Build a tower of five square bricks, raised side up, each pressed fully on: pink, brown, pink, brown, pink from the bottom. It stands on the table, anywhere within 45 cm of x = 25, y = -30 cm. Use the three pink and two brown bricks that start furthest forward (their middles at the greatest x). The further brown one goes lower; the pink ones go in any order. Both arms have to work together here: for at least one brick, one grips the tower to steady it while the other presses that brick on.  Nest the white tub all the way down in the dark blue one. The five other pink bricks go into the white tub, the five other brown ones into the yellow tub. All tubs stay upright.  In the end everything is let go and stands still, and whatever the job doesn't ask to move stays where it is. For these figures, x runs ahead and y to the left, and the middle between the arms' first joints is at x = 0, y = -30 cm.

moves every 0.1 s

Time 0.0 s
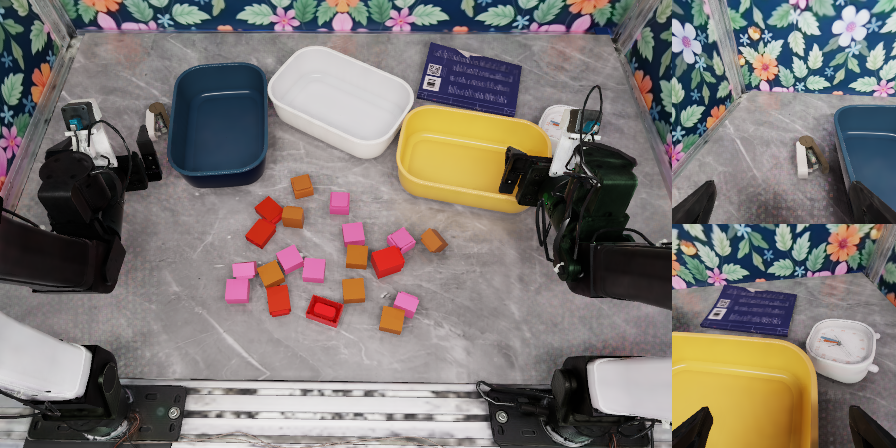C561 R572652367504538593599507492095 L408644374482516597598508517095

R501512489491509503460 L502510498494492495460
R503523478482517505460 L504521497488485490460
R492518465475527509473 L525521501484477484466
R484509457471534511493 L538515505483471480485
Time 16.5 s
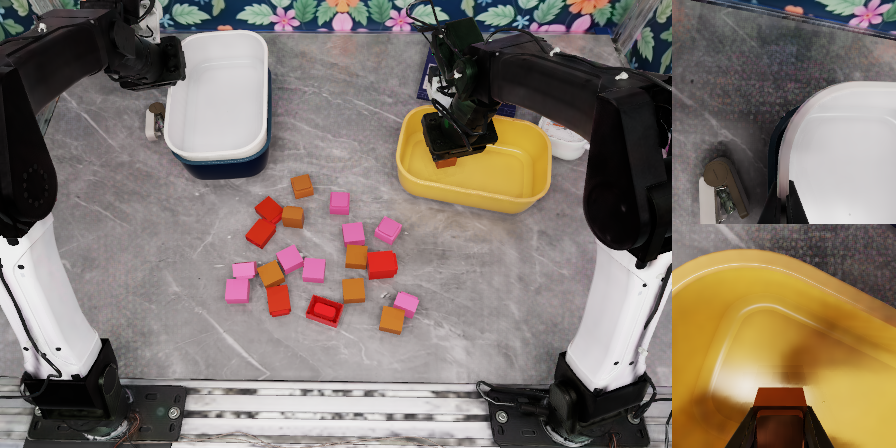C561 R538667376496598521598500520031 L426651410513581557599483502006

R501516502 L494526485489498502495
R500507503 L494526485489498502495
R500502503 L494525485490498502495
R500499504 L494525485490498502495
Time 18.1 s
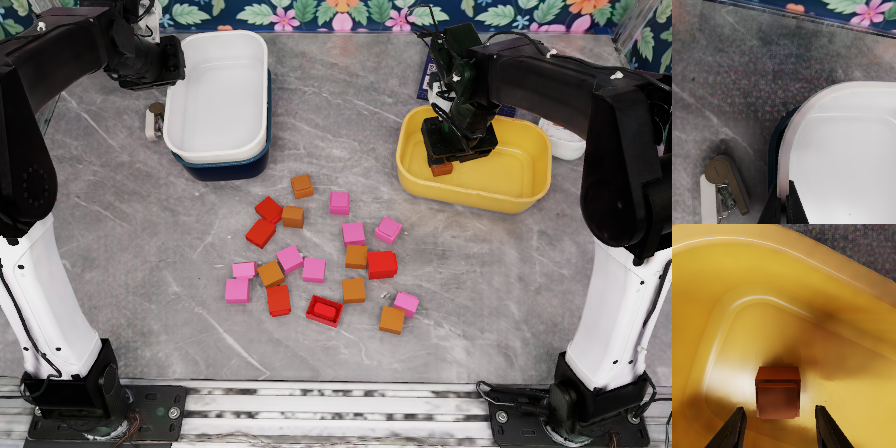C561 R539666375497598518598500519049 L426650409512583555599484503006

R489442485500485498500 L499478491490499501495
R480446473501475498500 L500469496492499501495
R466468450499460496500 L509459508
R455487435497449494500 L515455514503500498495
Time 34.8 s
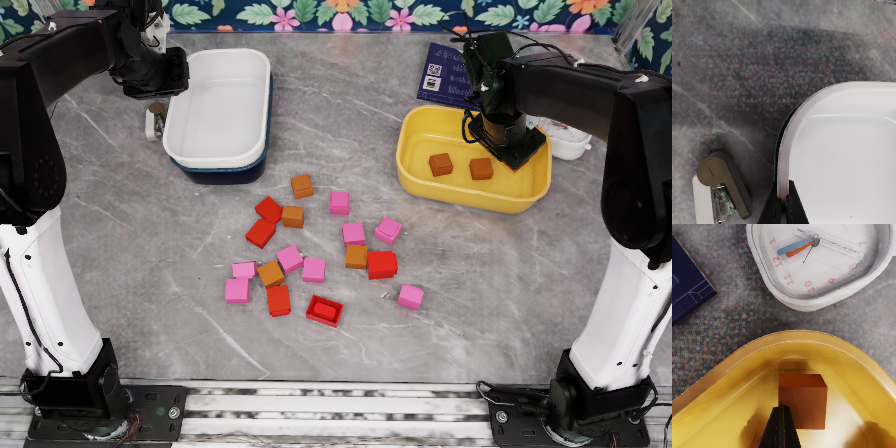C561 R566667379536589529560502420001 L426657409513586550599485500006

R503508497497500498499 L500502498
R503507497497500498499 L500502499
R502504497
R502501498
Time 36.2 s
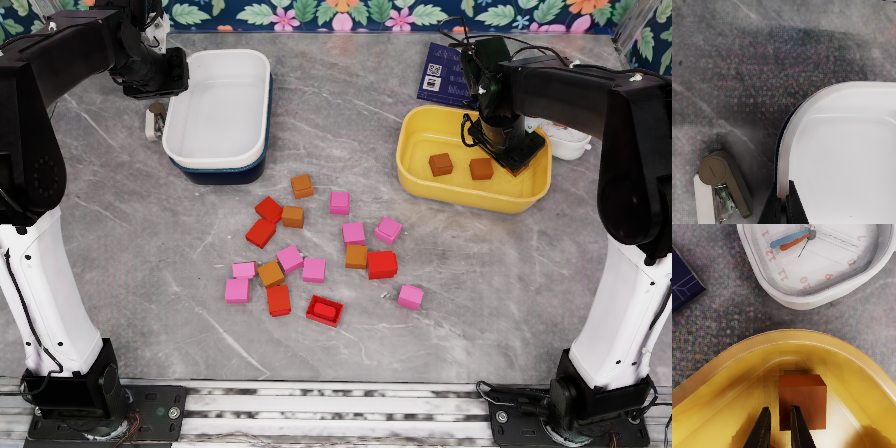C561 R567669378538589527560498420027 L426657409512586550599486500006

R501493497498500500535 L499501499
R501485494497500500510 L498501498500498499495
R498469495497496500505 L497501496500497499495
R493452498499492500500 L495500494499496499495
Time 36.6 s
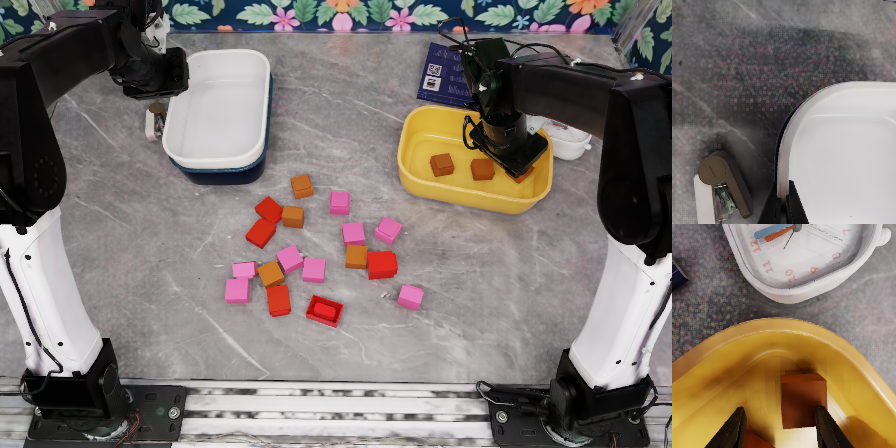C561 R568667375539590521561492421049 L426657408512586550599486501006

R480447499501479501500 L495501492499496499495
R468447495503468503500 L495500492499496499495
R455462483500455503494 L495500493499496499495
R447479472496447502494 L496500494499497499495
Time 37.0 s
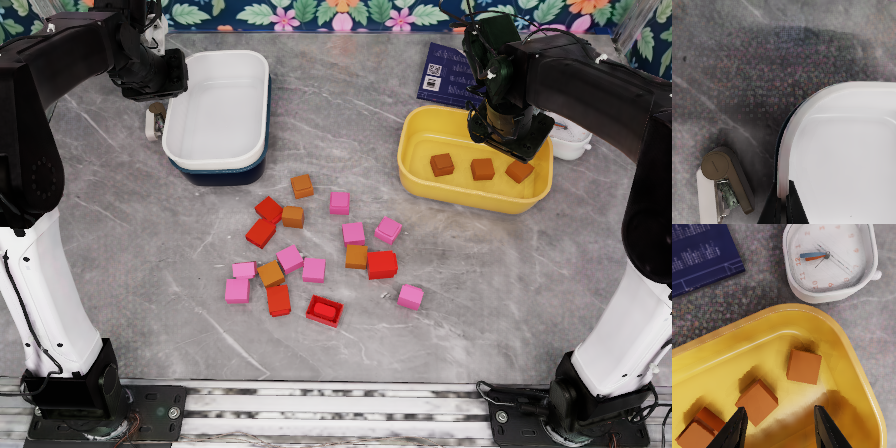C561 R561655371531590531582491443045 L425657408511586550599486502006

R444491468494443502500 L497500495499497499527
R443492469495442502500 L496500495500497499527
R443490470496442504500 L497500495500498499519
R442488470496441504500 L500492504504498498500
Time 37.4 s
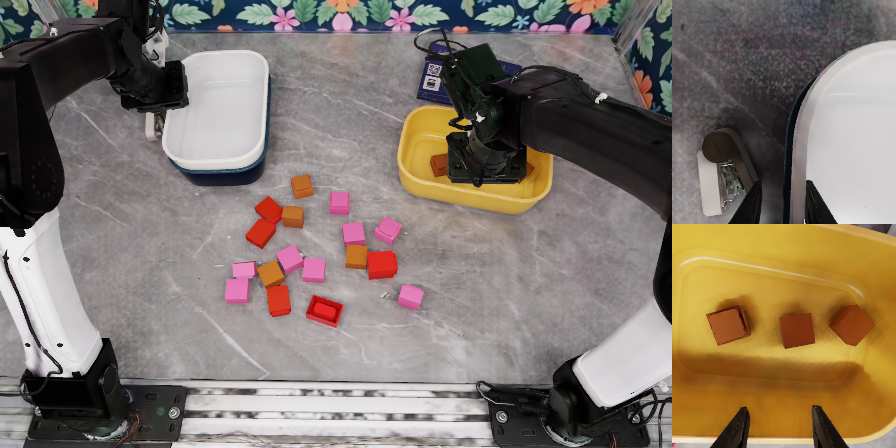C561 R546656359513594533599487496044 L424661403509590543599488505031

R442488469496441505500 L500479505505499497500
R442489466496441505500 L500471500503499498500
R443490463495441505500 L501453496504500498500
R444490461494442504500 L502437495505500499500
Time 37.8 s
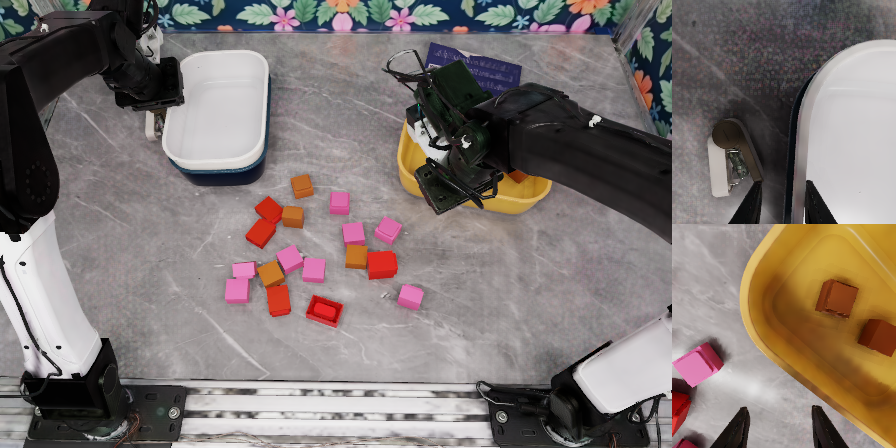C561 R531656349495596528586490551044 L423656401508590543599488506031

R445490460494442504500 L509439484507499500500
R446489459493442505500 L515450471508499501500
R445487463494444506500 L524478446505499502518
R443488466495445506500 L531502430501500502518
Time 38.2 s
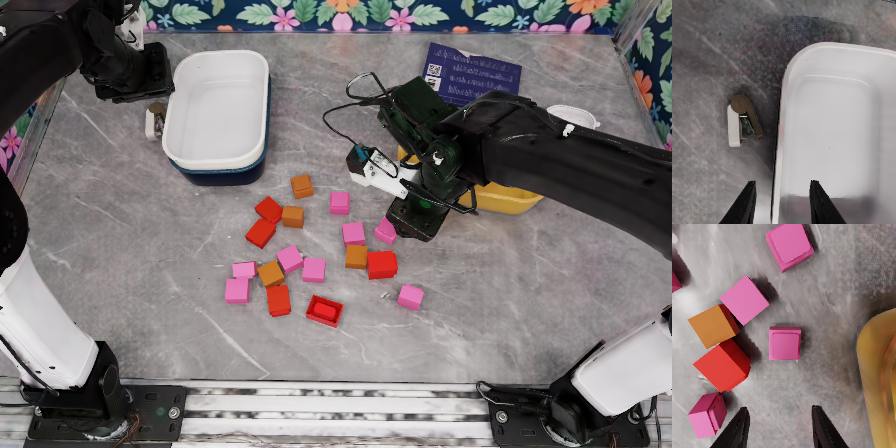C561 R518655338484598514546495589044 L426642388506588548599489507044

R450498472496455506500 L534514424500499503510
R457508477496464506500 L532513427501498503500
R472513485496478506500 L530510430503496503500
R480513491497488506500 L528509430504495503500
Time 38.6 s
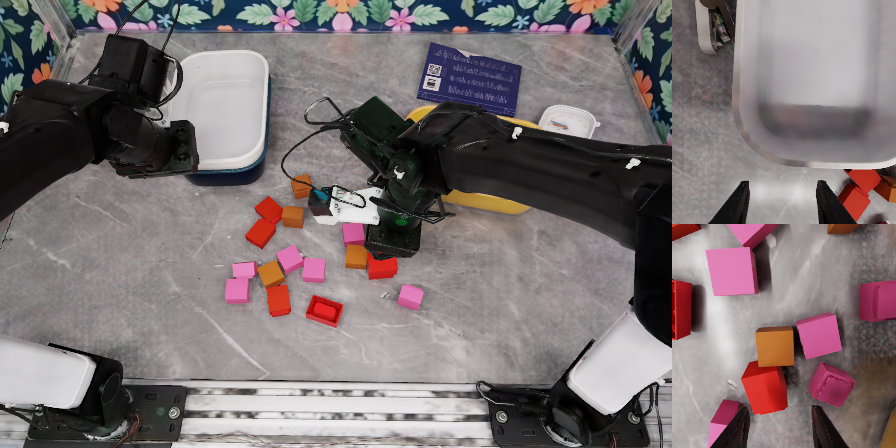C561 R509660332483598503515500599044 L436649359503590544600494506048

R485505494499494507500 L526511429503494503500
R487500494499496506500 L524513427502492503500
R486496495499497506500 L524514426502492503500
R486494495499497506500 L524515425502491503500
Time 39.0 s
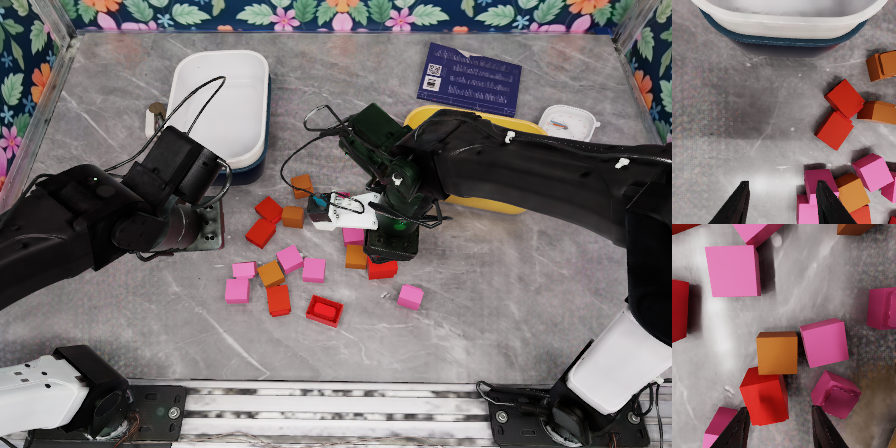C561 R508662332482598503513499599044 L448652333502589546600496503048

R487494495498497506500 L522519434501493502500
R488494496498497506500 L520524443501494502500
R489495496498498505500 L509525463501495503500
R491495498499499504500 L502525479501497504500
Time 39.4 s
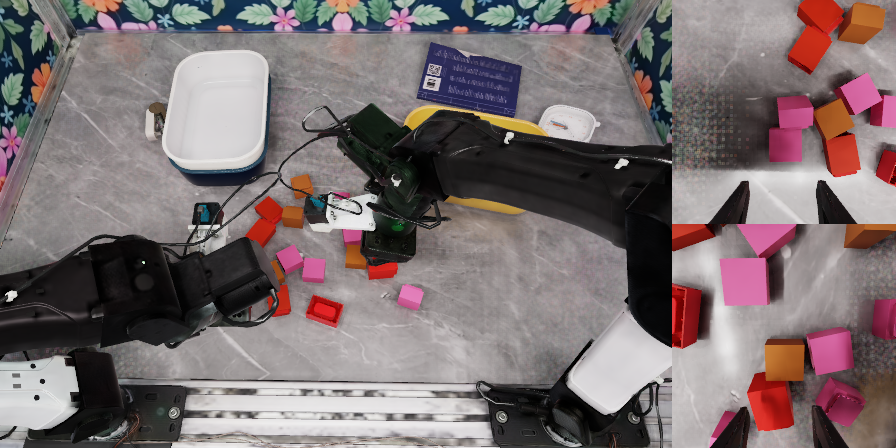C561 R507662331479598501511502599044 L455659314501589545600499499048

R494496500500499503500 L497516493501496503500
R496496502 L499508499502497502500
R498496503 L502502501
R499497503 L502501501
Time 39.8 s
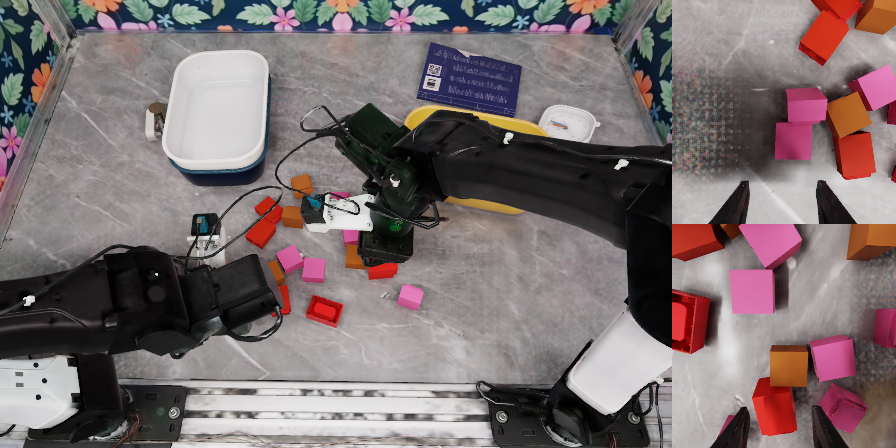C561 R505662331477597500510502599044 L454662313499589545600500503048

R500498502 L501502501
hold
hold
hold
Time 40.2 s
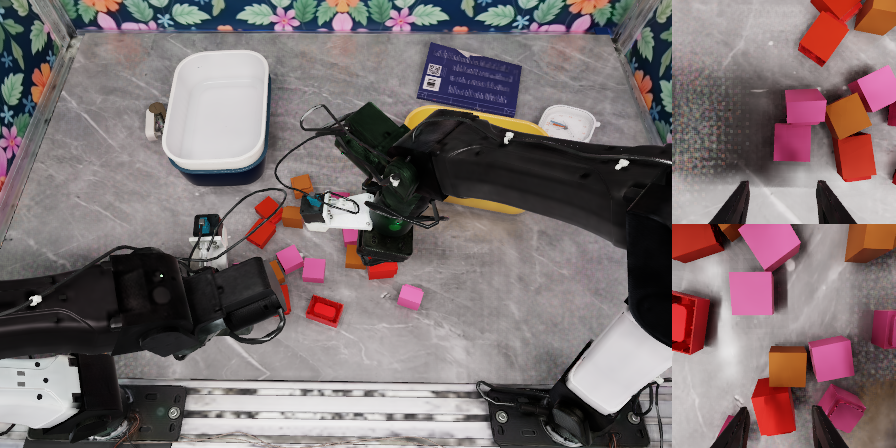C561 R505661331477597500510502599044 L455662313498589546600501503048

hold
hold
hold
R509496504501508501500 L500495499499501501500
R517493507501516501500 L501490498498502501500
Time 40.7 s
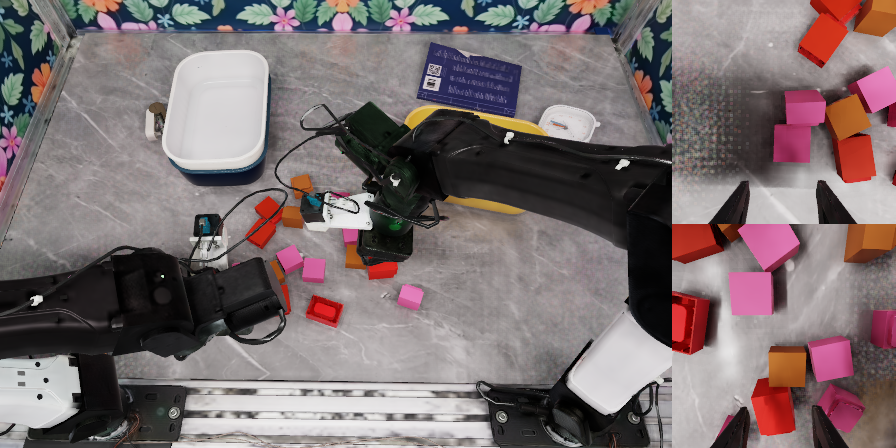C561 R505661331476597501512502599044 L454662313498589546600501503048

R537487512503531503500 L518484498496505500500
R555484514503543503500 L536479498495508499500
R569482515503552503500 L559485497492513499500
R572480518503555504500 L572493495490516499500
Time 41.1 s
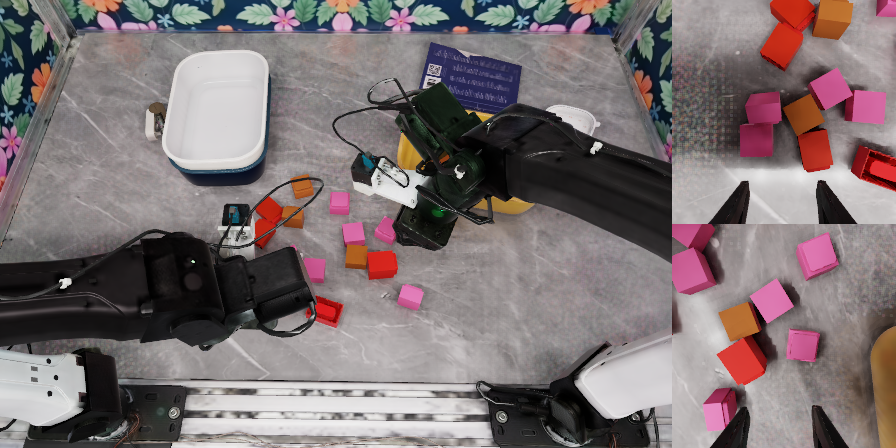C561 R521653336474595517550498587044 L466658313499590544600503496048

R574482517503556504500 L577500493488518501500
R576484515502556504500 L580501493487519500500
R572486512501554504500 L581501493487519500500
R569487511501551504500 L581501492487519500500
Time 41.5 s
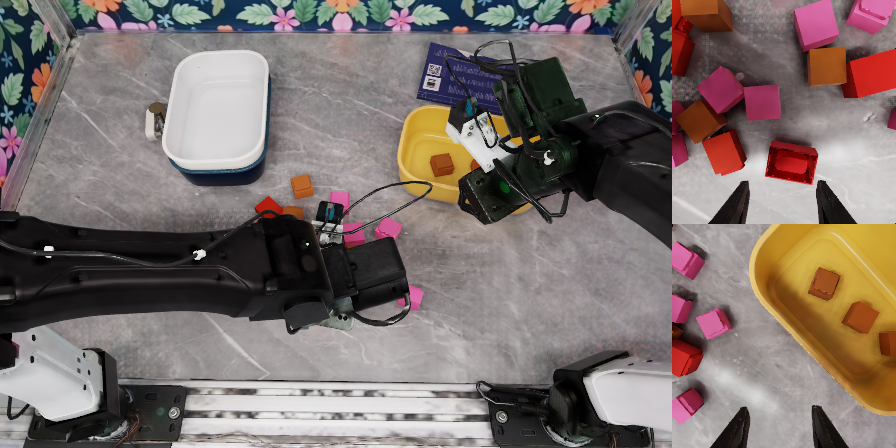C561 R544644343483592536588498547044 L491659313503594534598504479048

R552493507500539503500 L576501492487518500500
R539496505500528502500 L570501492488517501500
R521499501499516501500 L552500493490513501500
R510500500499509500500 L538500494492510500500
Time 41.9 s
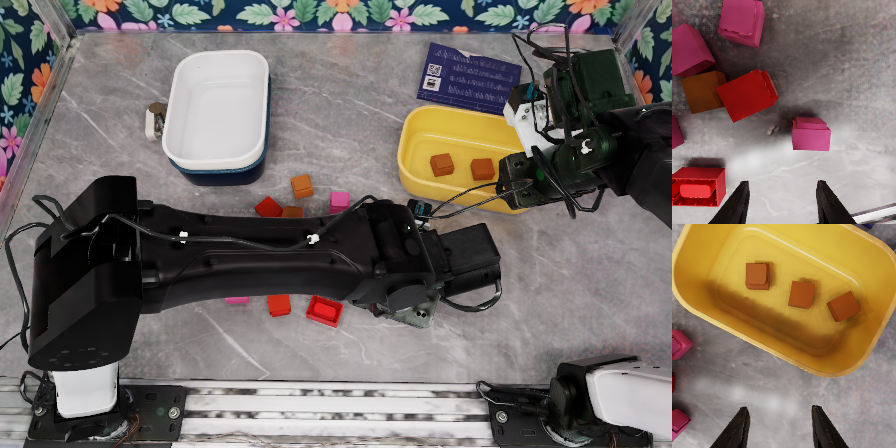C561 R555643345490591539598501522044 L514660312508596527594501466048

R505500499500506500500 L517499493494506501500
R504499500501504500500 L507499493495504501500
R504499500501504500500 L502499494496503501500
R504499500501504499500 L502500494496503500500
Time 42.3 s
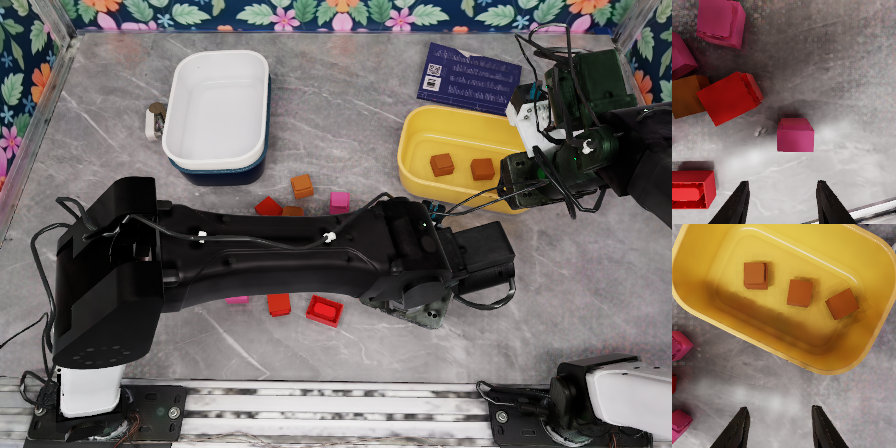C561 R556642345491591540598501520044 L517660312508597525593502463048

R503500500500503499500 L504499495496503500500
R503501500 L504499495497502500500
L504499496497502500500
L502500498
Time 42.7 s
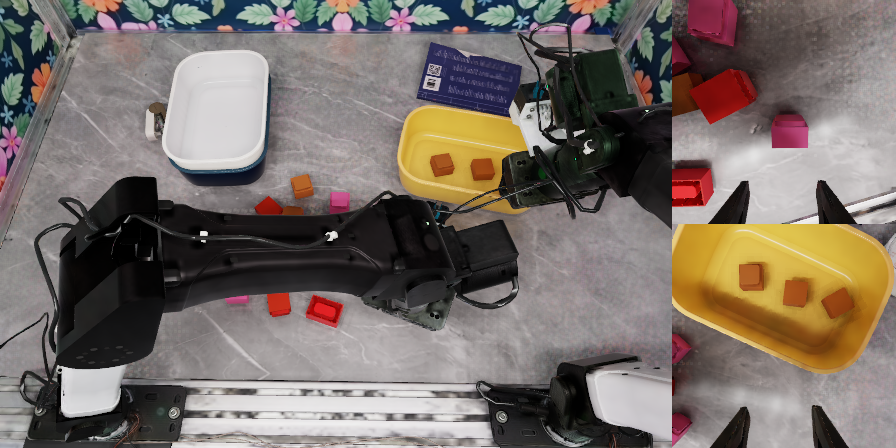C561 R556642345492591540598501518044 L517659311509597522592501462048

hold
hold
hold
hold
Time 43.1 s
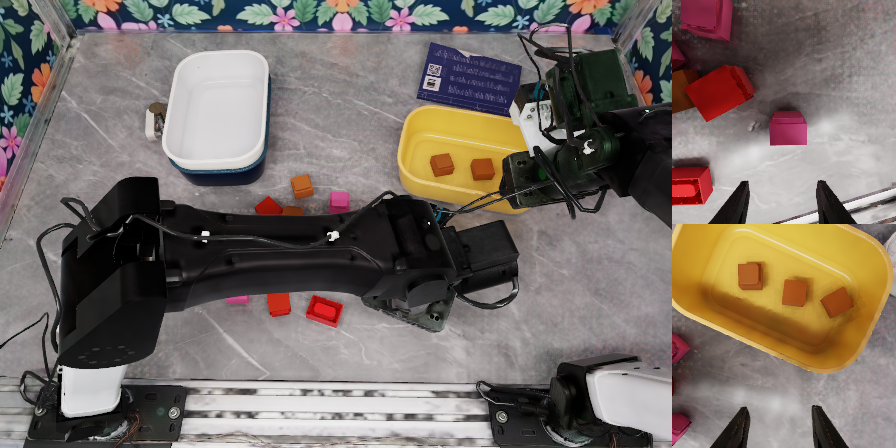C561 R556642345492591540598501518044 L517660310508597521592501461048

hold
L502501504
L504501506501499499500
L508506511501498498500
L511511515501497498500
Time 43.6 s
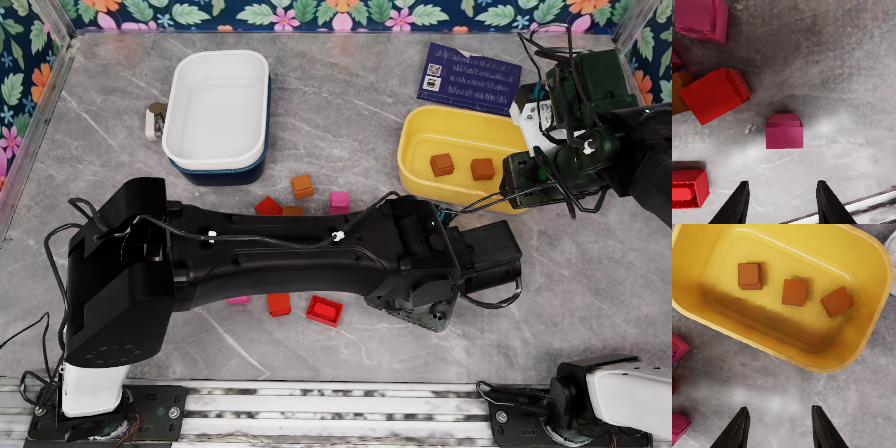C561 R556642345492591540598501518044 L519661311508597521592501461048

L512520518501497498500
L511528520502497498500
L506527515
L503523511501499499500
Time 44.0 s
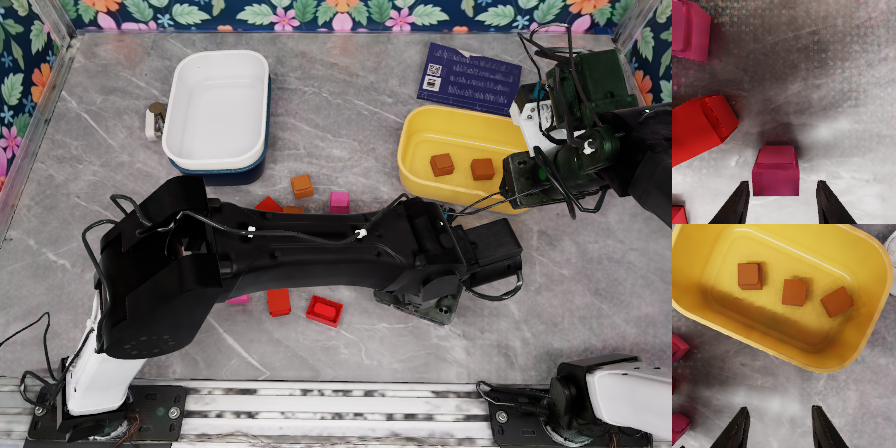C561 R556642345492591540598501518044 L522668315508597521593500463048

L498515506
L496510505
L494508504
L494506503
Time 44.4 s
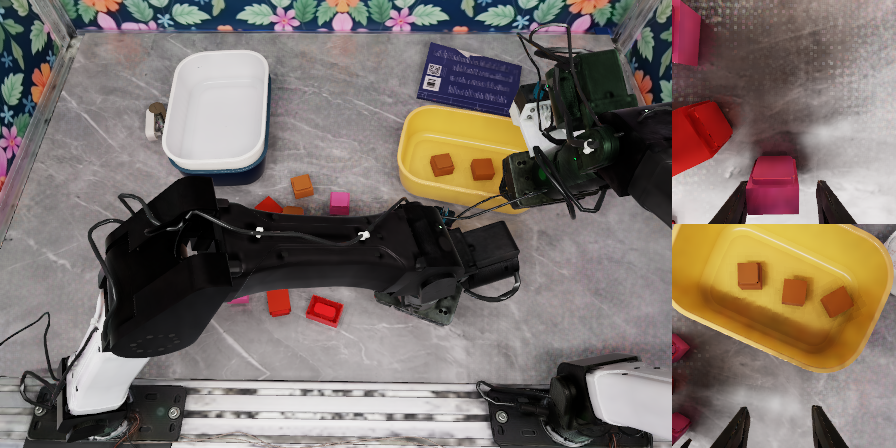C561 R556643345492591540598501518044 L522670315509597522593500462048

L495505503
L495504503
L495504503
L495503503
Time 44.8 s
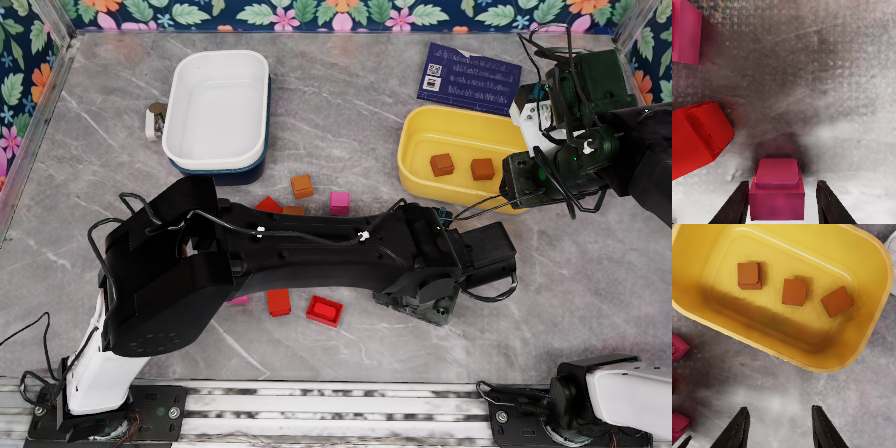C561 R556643345492591540598501518044 L521671316508597521593500463048

L497501502500499501460
L500499501500500500460
L500499501500500500469
L500499501500500500470
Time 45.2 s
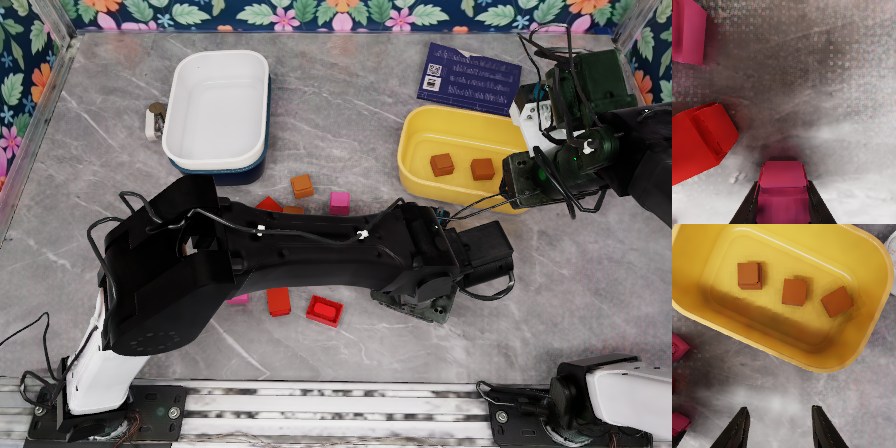C561 R556643345492591540598501518044 L521672316508597521593501463031

L500499500500500500470
L497491499500500502490
L494484498499500503490
L492467501500501502490
L492451506500502500490
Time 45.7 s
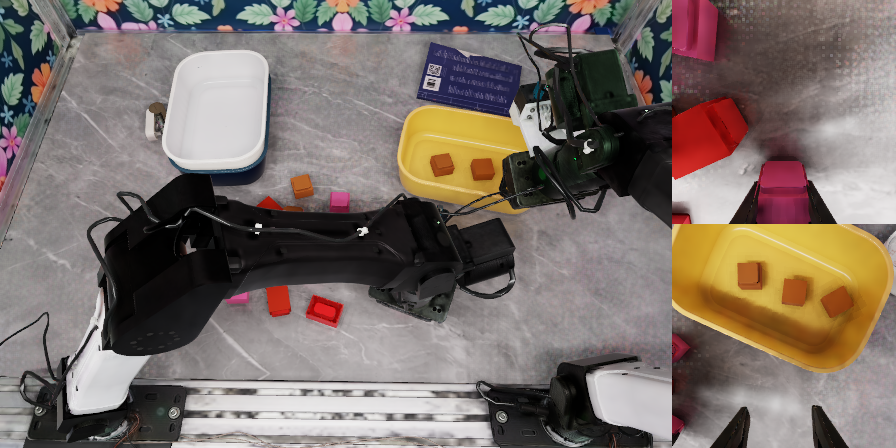C561 R556643345492591540598501518044 L519669316504598520593504463031

L480446520501503498490
L469445532501504496490
L452454543501504496490
L441468546500505498490
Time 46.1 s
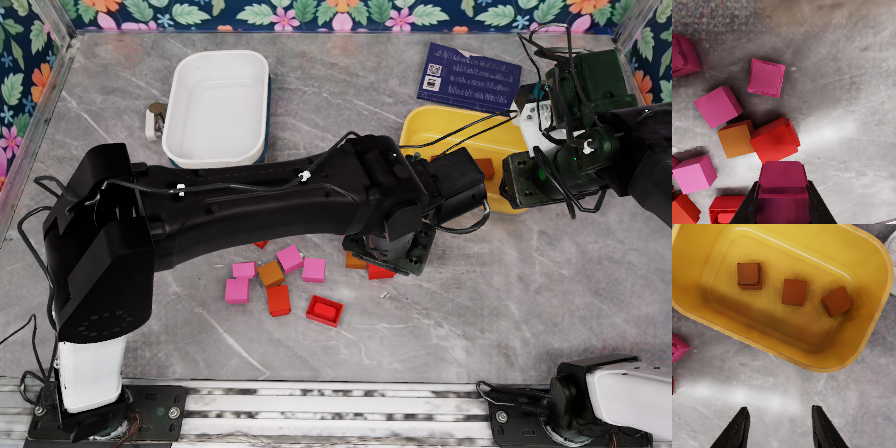C561 R556643345492591540598501518044 L509655329508597522593501463031

L436478545499505500490
L438481544499506500490
L440479543499507499490
L440478542499508499490
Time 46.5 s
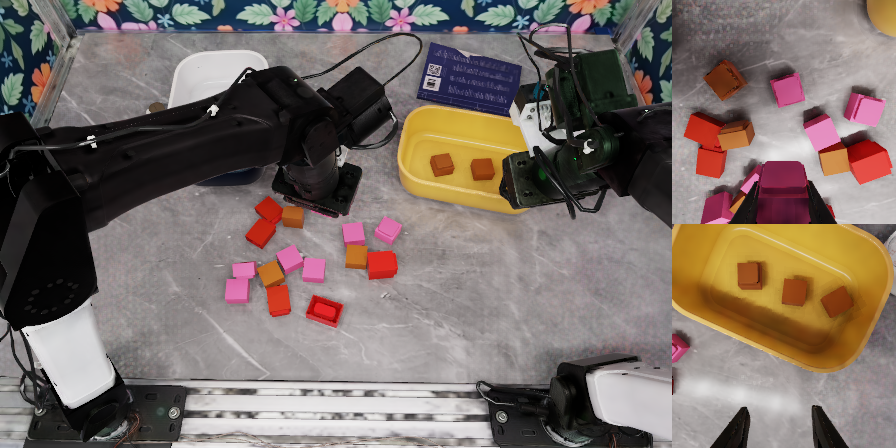C561 R556643345492591540598501518044 L487651347506598521594502465031

L441477542499508498490
L441478541499508498490
L443476542500508498490
L446472546501508497490
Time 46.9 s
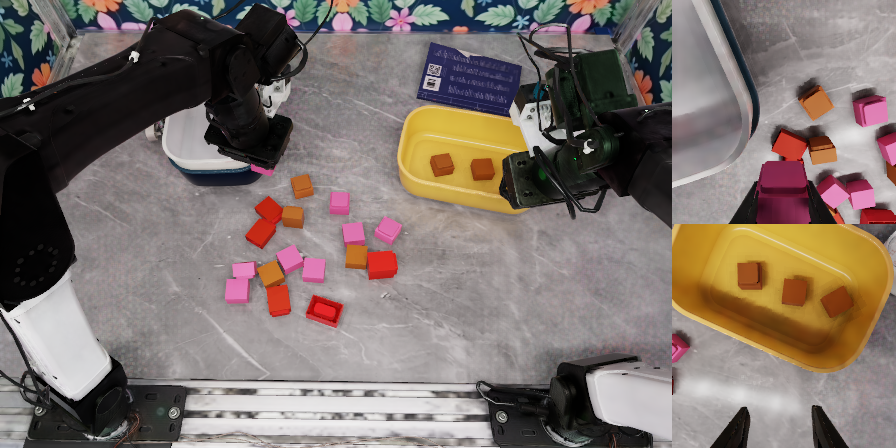C561 R556643345492591540598501518044 L464646363505598519594502465031

L450474550503507496490
L452482551503506497490
L463504543502505498490
L474519536503504497490
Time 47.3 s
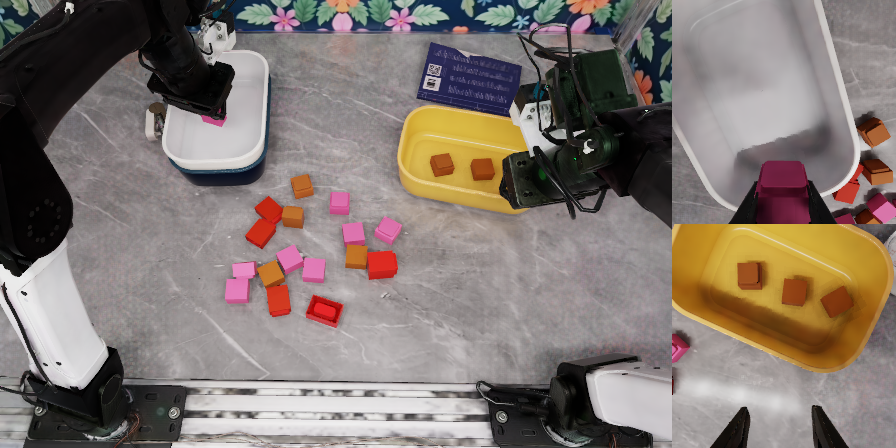C561 R556643345492591540598501518044 L446642380506597523594502466031

L491536522502504497490
L501546515503503497490
L507546506501503497490
L508539504501502497490
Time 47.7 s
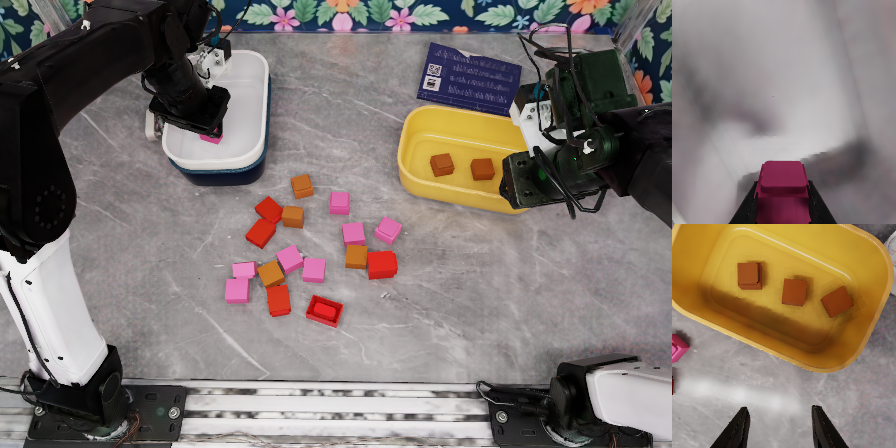C561 R556643345492591540598501518044 L443656381506598520593502465031

L508524506502502497490
L508515505502501497490
L508508505502501497490
L507506503501501497490
